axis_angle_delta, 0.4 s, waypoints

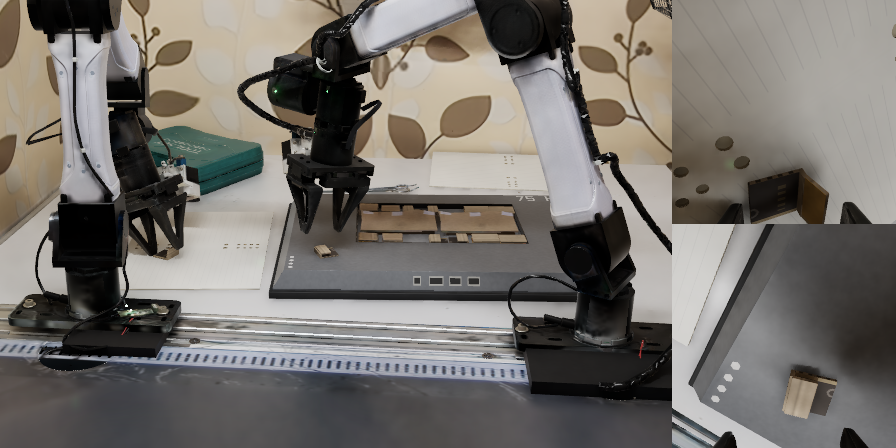R 174 43 82, -6 13 -99, 58 -80 -14, 47. L 218 280 24, -15 -34 -93, -32 -87 37, 47. Camera -973 -93 534, 93 10 -37, 10 -99 0

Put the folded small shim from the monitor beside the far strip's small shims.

right position: 0.6 -0.9 -1.0; rotation: -0.15 -0.15 0.98 37.7; gripper: 4.8
left position: 0.3 -0.2 -0.4; rotation: -0.49 -0.86 0.12 1.3; gripper: 4.7
